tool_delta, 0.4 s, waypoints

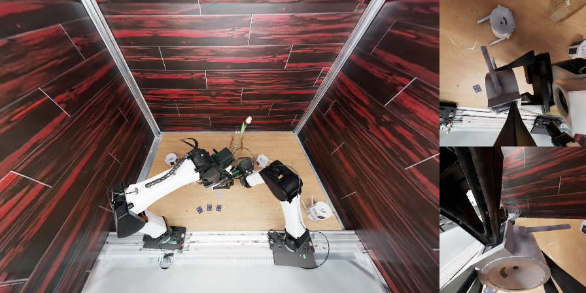R -33 645 287, -89 -1 -46, -45 20 87, 72. L -21 592 276, 11 96 26, 93 -19 30, 0. Camera 795, 0 78 63, 100 1 0

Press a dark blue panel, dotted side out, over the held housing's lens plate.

R469521494492501525459 L508487521507503498500
